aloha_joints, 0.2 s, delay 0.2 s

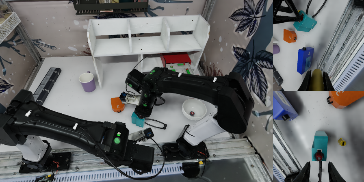R joints 48 75 55 -61 -3 -19, 154 -121 104, 6 15 -99, 93 -37 0, 31. L joints -104 105 86 -75 -32 -34, 13 -33 137, 53 -7 -85, -80 -35 -48, 19. Camera -227 -69 712, 65 -5 -76, -8 -100 -1
[-1.811, 1.824, 1.496, -1.303, -0.567, -0.594, 0.19, 0.845, 1.314, 0.952, -1.063, -0.046, -0.326, 0.31]

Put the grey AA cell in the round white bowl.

[-1.811, 1.824, 1.496, -1.303, -0.567, -0.594, 0.00, 0.846, 1.337, 0.908, -0.993, -0.044, -0.311, 0.33]
